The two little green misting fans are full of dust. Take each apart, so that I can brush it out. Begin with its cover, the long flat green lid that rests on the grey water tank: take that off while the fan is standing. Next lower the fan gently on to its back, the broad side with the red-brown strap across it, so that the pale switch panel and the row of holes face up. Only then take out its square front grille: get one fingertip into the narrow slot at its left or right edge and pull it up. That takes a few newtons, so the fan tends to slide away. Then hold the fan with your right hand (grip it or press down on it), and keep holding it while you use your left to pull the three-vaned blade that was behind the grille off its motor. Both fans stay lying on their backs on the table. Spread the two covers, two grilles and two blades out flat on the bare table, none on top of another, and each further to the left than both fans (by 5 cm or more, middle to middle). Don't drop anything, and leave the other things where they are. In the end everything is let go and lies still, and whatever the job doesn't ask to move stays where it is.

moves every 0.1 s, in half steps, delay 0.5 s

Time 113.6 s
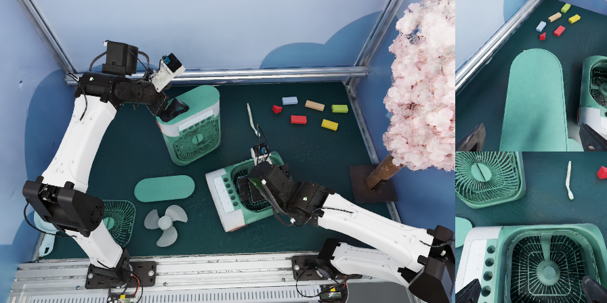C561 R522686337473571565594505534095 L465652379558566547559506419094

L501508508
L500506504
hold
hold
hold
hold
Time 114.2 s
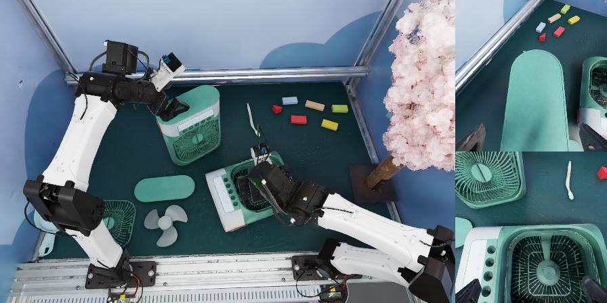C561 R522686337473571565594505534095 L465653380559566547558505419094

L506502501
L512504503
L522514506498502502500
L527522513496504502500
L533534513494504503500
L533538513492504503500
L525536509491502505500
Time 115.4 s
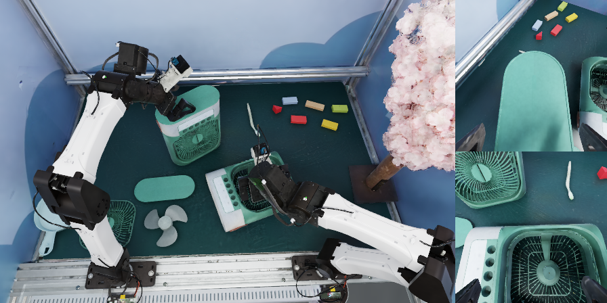C561 R522686337473571565594505534095 L469658383560567543556502417094

L506522499496500504500
L506516499
L504512496
L504512496
L504512496
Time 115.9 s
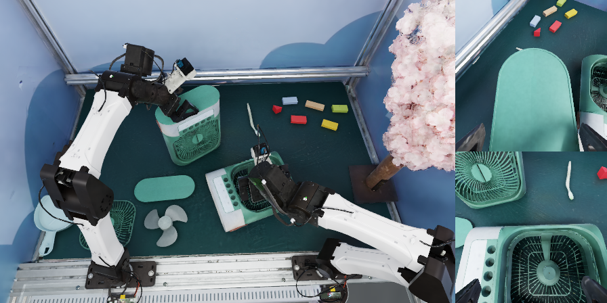C561 R522686337473571565594505534095 L471662384560569540556500417094

L502512496
L500512498
L498510498
L498504500
hold
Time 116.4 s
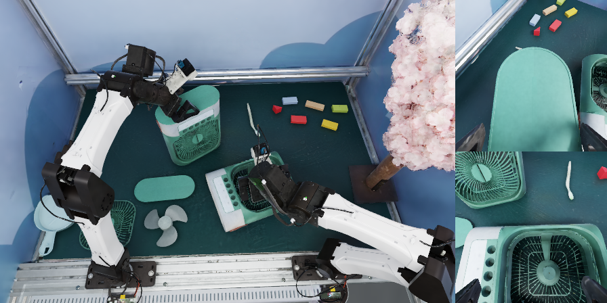C561 R522686337473571565594505534095 L471663384560569539555499417094

hold
hold
L500500498498500500490
L498502496498500502490
L499500492496500502494
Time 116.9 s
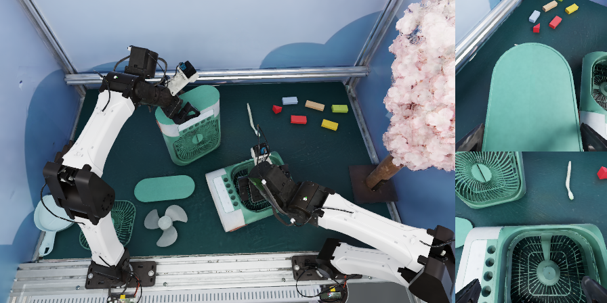C561 R522686337473571565594505534095 L472665384559571539556499417094

L497500488492500501500
L497490488492500501500
L497482488494500501500
L499470494496500502506
L500460498500500500500
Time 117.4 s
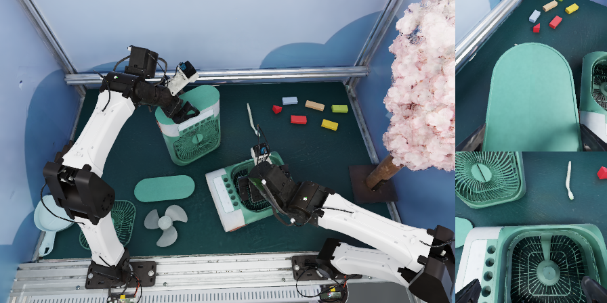C561 R522686337473571565594505534095 L472665384559571539556499417088

L500462500502500498500
L500474498
L500488496
L500492498
L500494498
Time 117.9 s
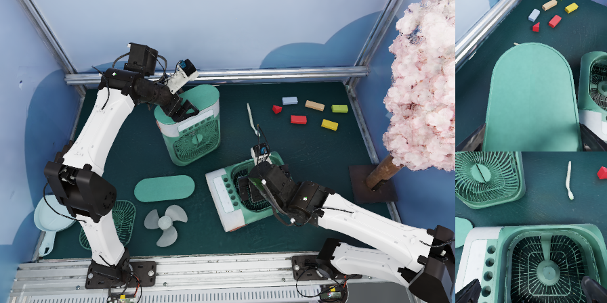C561 R522686337473571565594505534095 L471662383558572538556498417088

L500494498
L500492500
L500492500
L500492500
L500496500
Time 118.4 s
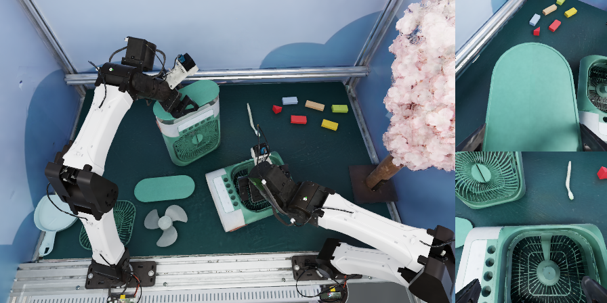C561 R522686337473571565594505534095 L471659384559571539556499417088

hold
hold
hold
hold
hold
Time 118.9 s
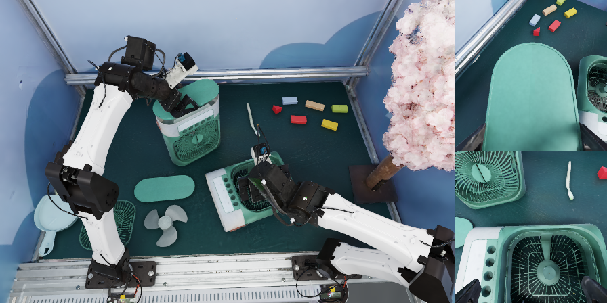C561 R522686337473571565594505534095 L471658384559571539556499417088

hold
L490492501498496498500
L480486504496490496500
L456458518503482490500
L433434530509474489500
L412396538523468486500
L406370537534466485500
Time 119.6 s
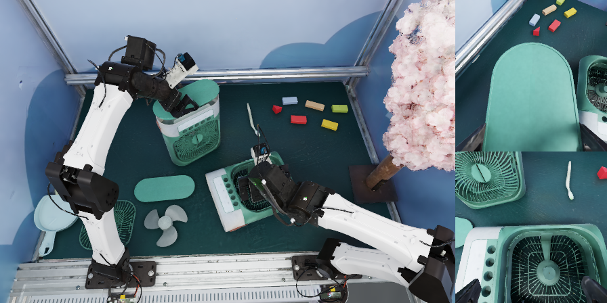C561 R522686337473571565594505534095 L471658384559571538556498417088

L400360532542464486500
L397344530552464487500
L384356533553462491500
L375364540555460493500
L372414554545460496500
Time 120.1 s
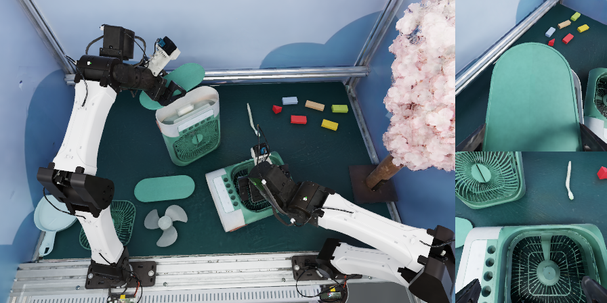C561 R522686337473571565594505534095 L462649388557566549565499424088

L373460568534460499500
L382516579520464502500
L387548585512466503500
L393578590506470503500
L395604590498470502500
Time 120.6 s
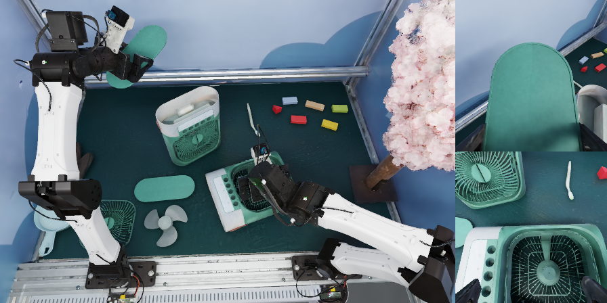C561 R522686337473571565594505534095 L441629396547549574582508443088

L398616580496472502500
L402614573496474502500
L408614561496474504500
L410616555496476504500
L413626546494476503500
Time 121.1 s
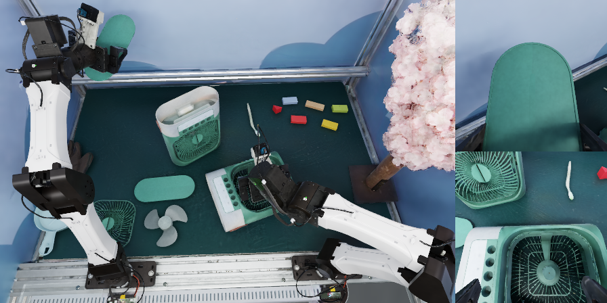C561 R522686337473571565594505534095 L418633409530541586592512462088

L416634540492478503500
L418638532490478503500
L421640526490478503500
L426646513488478503500
L429652505486480503500
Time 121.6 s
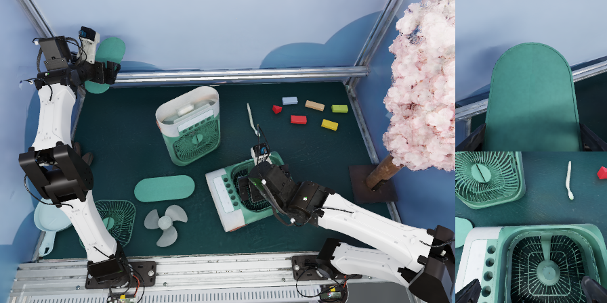C561 R522686337473571565594505534095 L402660421519549585596507474088

L436650498484482500500
L442648494484484500500
L456630494486486501500
L466612495488488501500
L478580498492492501500
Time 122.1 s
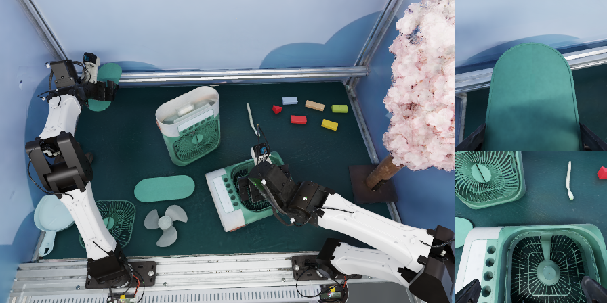C561 R522686337473571565594505534095 L388689426511559580599503484088

L484556500496494504500
L484530502500494504500
L481514504501494506500
L483506504501494506500
L483506504501494506500
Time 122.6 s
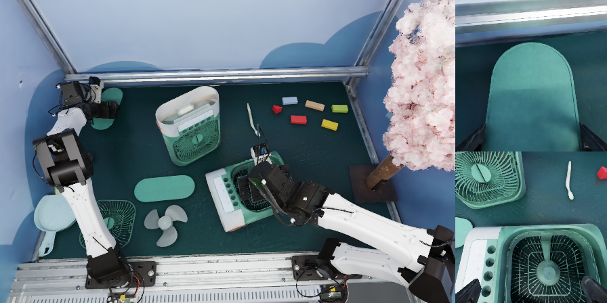C561 R522686337473571565594505534095 L380720424508570571600498491088

L484506502502496504500
L483504504502496504500
L485502505504496504500
L485500505504496504500
L488500503502496504500
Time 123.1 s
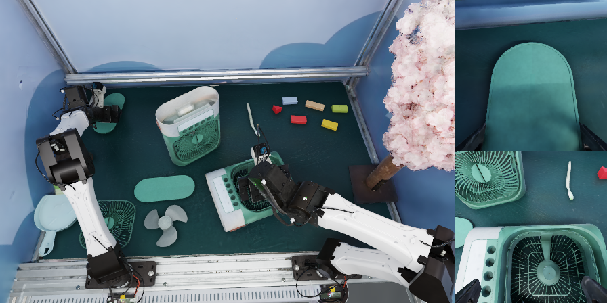C561 R522686337473571565594505534095 L380725423508572569600497492088

L490502501
L494504499
L496504500
hold
hold
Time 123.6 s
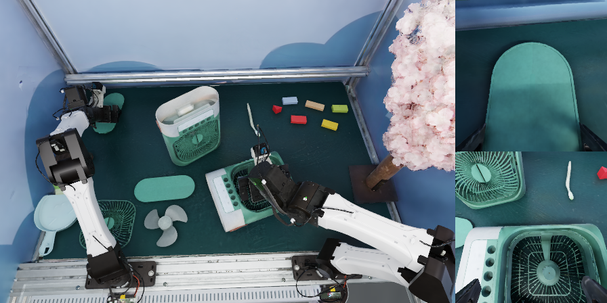C561 R522686337473571565594505534095 L379725424507571570600498492088

hold
hold
L502500500500500500514
L502500500500500500508
L500496500502500500506
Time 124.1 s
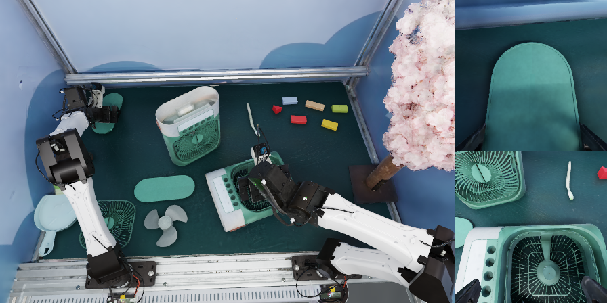C561 R522686337473571565594505534095 L378725424505571570600499494088

L502492498
L502482496
L505472492502502500500
L516456485498504500500
L526442476496506498500
L550416461492512497500
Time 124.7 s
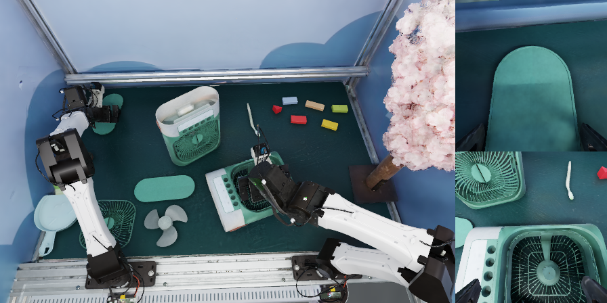C561 R522686337473571565594505534095 L378725424505571571600499494095

L569390449490516497500
L596366441492524499493
L621358438492532499493
L633362433492536499490
L635370431492538499494
L630380426494536501491
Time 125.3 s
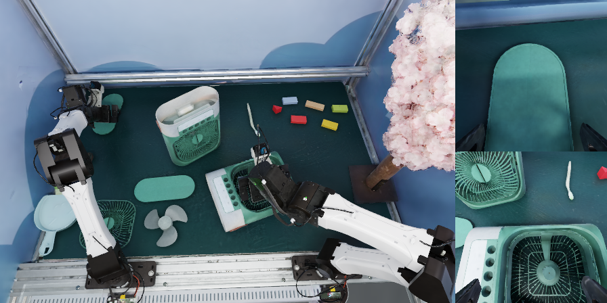C561 R522686337473571565594505534095 L379723422505572569600498494095

L628380428498538504494
L627374430503538506490
L627366432507540507493
L627360434511540507490
L625358432515540508493
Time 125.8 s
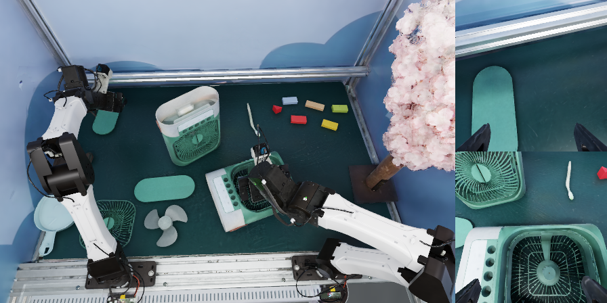C561 R522686337473571565594505534095 L399695414516573567597500478082

L628370422513542507489
L631380414511542507493
L632402402507544507493
L633420391503544506500
L625454376495542506500
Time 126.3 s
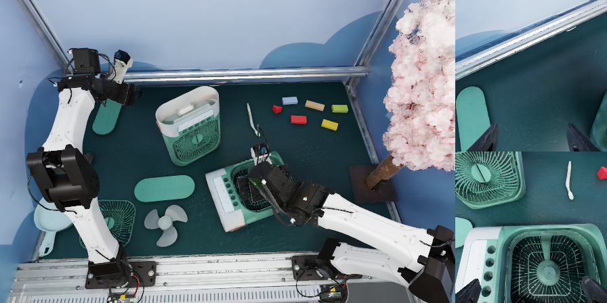C561 R522686337473571565594505534095 L422673407527571565590505457067

L617476369489540507500
L595504371483536506500
L576528377477530506500
L548534404479522506500
L530528425483516504500
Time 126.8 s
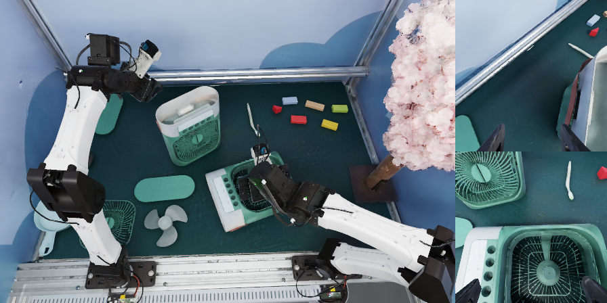C561 R522686337473571565594505534095 L448655394540568562576513437055

L515510447490512503500
L506498458496508502500
L504490464498508500500
L503488466498506500500
L503490468498506500500
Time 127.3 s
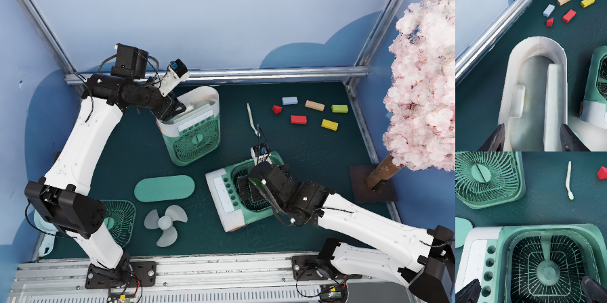C561 R522686337473571565594505534095 L465657377548574547563509423055

L503490468498506500500
L505490472500506500500
L504494480
L503500490
L500506498
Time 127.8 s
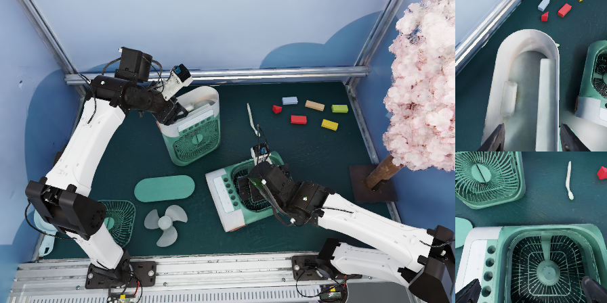C561 R522686337473571565594505534095 L466659375548576545562507422055

L500508500
L500504502
hold
hold
hold
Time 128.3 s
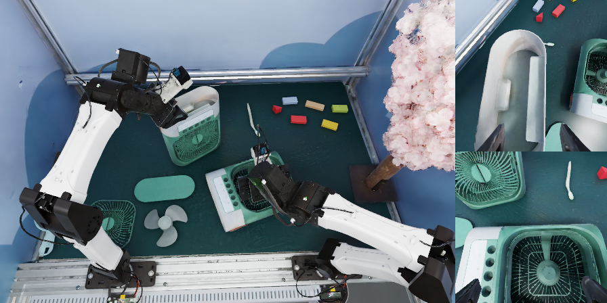C561 R522686337473571565594505534095 L466657371549575544560508420055

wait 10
L506504505500502500500
L509508507498502500500
L517520512494504501500
L525534514492506501500
L527550513488506503500
L525558511483506504500
L521556510485504505500
L517554508485504505500
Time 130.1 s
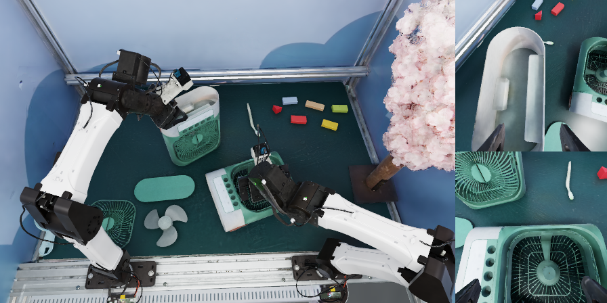C561 R522686337473571565594505534096 L466657371549576543560507420055

L512538503490502503500
L508528501492502501500
L506518501
L504516498
L504514498
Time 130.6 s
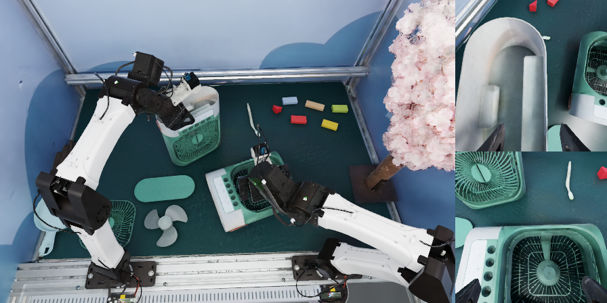C561 R522686337473571565594505534096 L470665374549580536557502418055

L504512498
L504512498
L504512498
L504510498
L502508498
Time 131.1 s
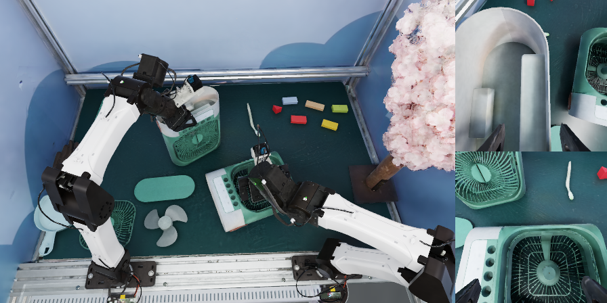C561 R522686337473571565594505534096 L471669374548581533556500417055

L500504498
hold
hold
L500502498500500500460
L500502498498500500460
L502496498500500500464
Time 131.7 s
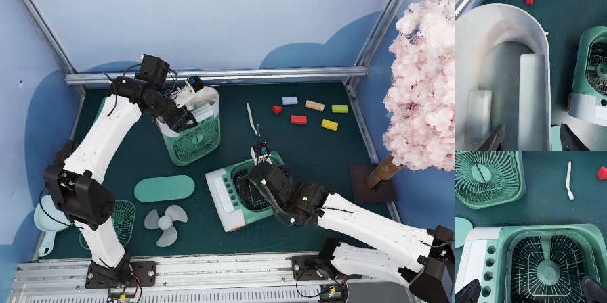C561 R522686337473571565594505534096 L472670374548582532556499417055

L504490500500500498476
L506476503503496494476
L508462505503492492476
L513444515501482488490
L518428526502472484490
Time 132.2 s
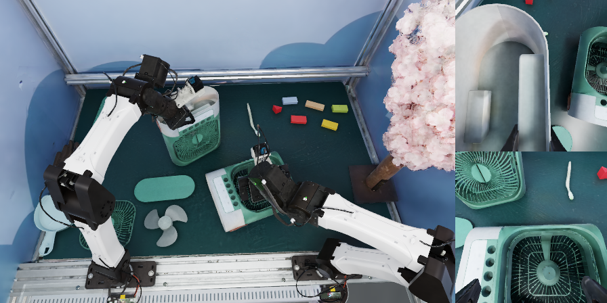C561 R522686337473571565594505534096 L472670374548582532556499417025

L526414541502460478490
L531400555507450473490
L534394564509442469490
L532390567513436465490
L526394563514434463490
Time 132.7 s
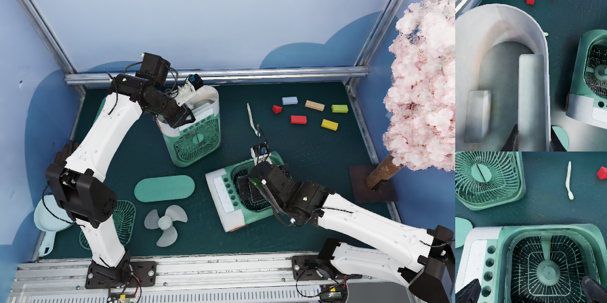C561 R522686337473571565594505534096 L472670375548582531559495420025

L522398558514432461490
L520402558516430459490
L520402562518430458490
L521396570525430454490
L523390577529430451490
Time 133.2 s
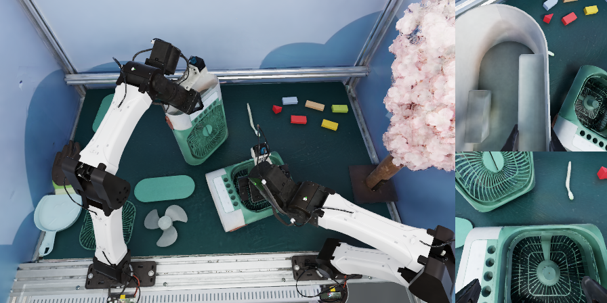C561 R522686337473571565594505534096 L478664382546581537579483441025

L526382583536430445490
L528374585542430442490
L530368581546436438490
L529368575549440434490
L521370552549450432490
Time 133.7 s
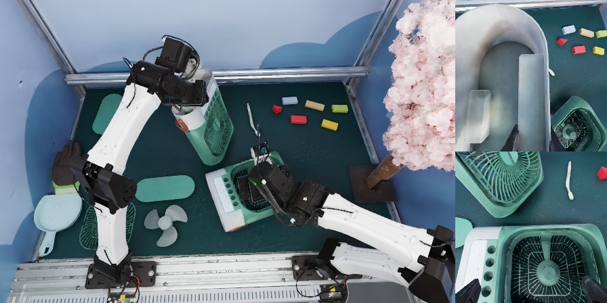C561 R522686337473571565594505534096 L482662386538580546592469478025

L511360531551460431490
L485356511553468433490
L466352501555476435490
L454378499552482443490
L447398503547486448490
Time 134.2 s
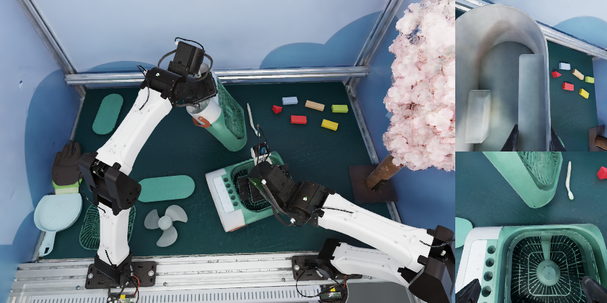C561 R522686337473571565594505534096 L488664394533572561587452510025

L453412509543490454490
L459426510538492462490
L467436511535494467490
L469446509533494471490
L469454509529496475490
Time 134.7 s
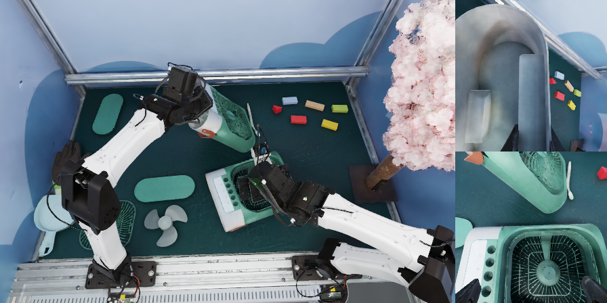C561 R522686337473571565594505534096 L484672390537564567573435522025

L467464507526496476490
L465472505524496478490
L466482501522496480490
L462488498520496482504
L460496498518496484500
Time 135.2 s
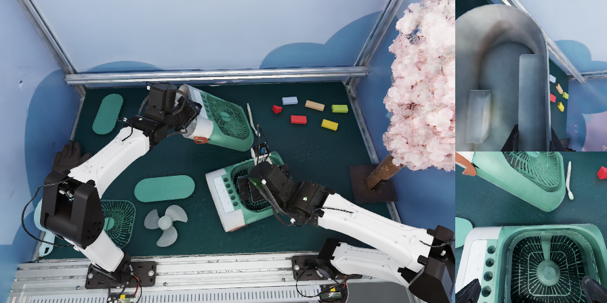C561 R522686337473571565594505534096 L476676387544555571562424520025

L454504495517496486509
L450510495519496488500
L444522493519496492514
L442526492519496492500
L448524493519498492496
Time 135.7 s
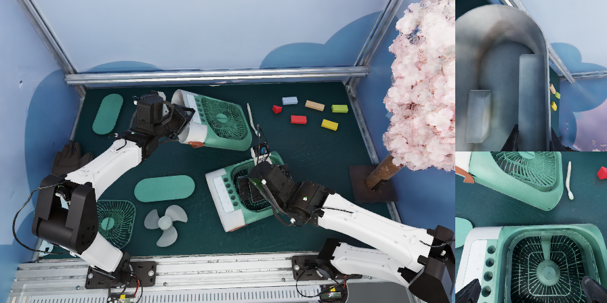C561 R522686337473571565594505534096 L471680386550546574553417516025

L455508504527498491488
L465498511529500489494
L465506509525498492500
L469508507521496494500
L473510505517496496500
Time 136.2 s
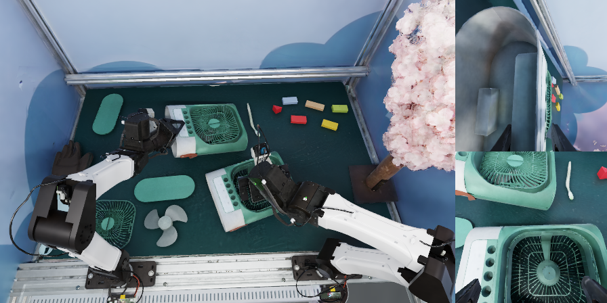C561 R522686337473571565594505534096 L460695381550545574547414520036

L473514505514496497507
L474518503512496499500
L474526501508494503500
L474532497504494504500
L476530498501494506500
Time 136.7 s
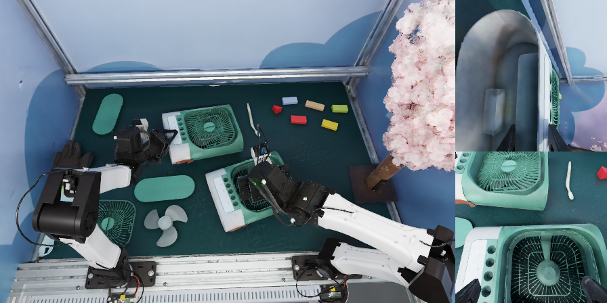C561 R522686337473571565594505534096 L455702380554538575542410516031

L476530496499494508500
L478526496499494508500
L480524496499494510500
L480524496499494510531
L480522496499492510531
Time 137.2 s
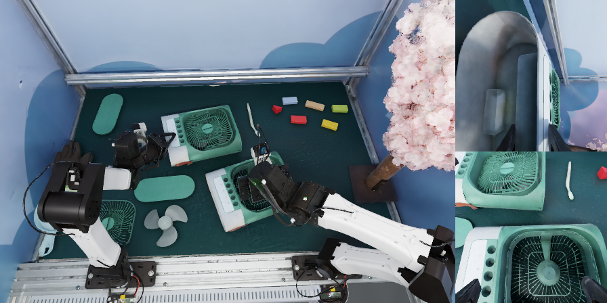C561 R522686337473571565594505534096 L453706380556533576536408513031

L482514498501492508517
L484504502503492506500
L485500505504494504500
L489496505
L496494504
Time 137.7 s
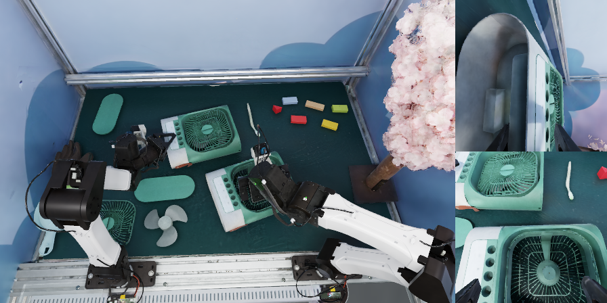C561 R522686337473571565594505534096 L452709379556534576537408514053

L500494502
L502494500
L502496500
L502496500
hold
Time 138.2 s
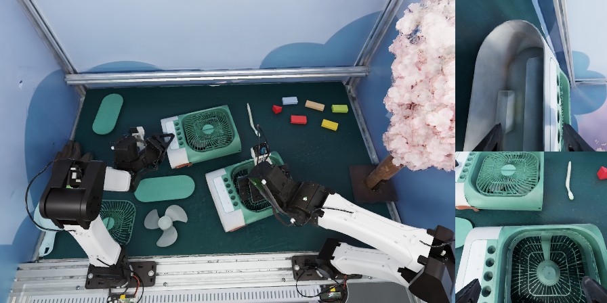C561 R522686337473571565594505534096 L450710379552536577540410516061

hold
hold
L501502494498504500500
L501504490496506500500
L490504481494508499500
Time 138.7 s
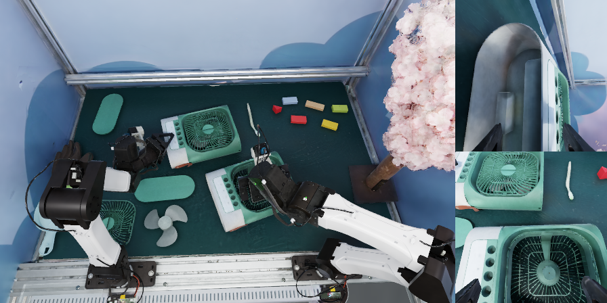C561 R522686337473571565594505534096 L450710379552536578540409515061

L476506474492508501500
L455518463483506506500
L442522456479504512500
L443522450477504528500
L447524443474506540500
L473504449478516558500
L490486461481524570500
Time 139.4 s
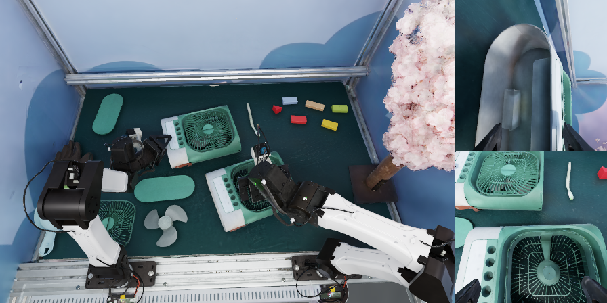C561 R522686337473571565594505534096 L448711378553537577540410516061

L504464478486534579494
L512456481488540583494
L516460477484544585494
L514464475481544587500
L518462476482548585500
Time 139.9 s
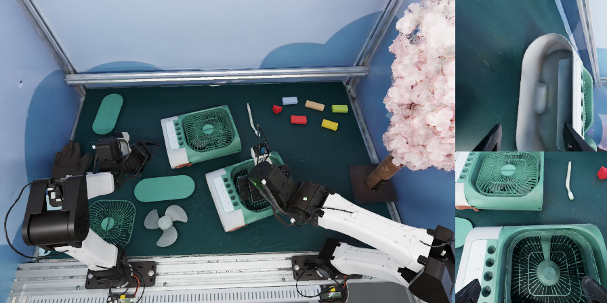C561 R522686337473571565594505534096 L436712371544554572558422524061

L520462478482550583500
L522472478480554580500
L526484480476554580500
L532492481476556578495
L536490483478558576495
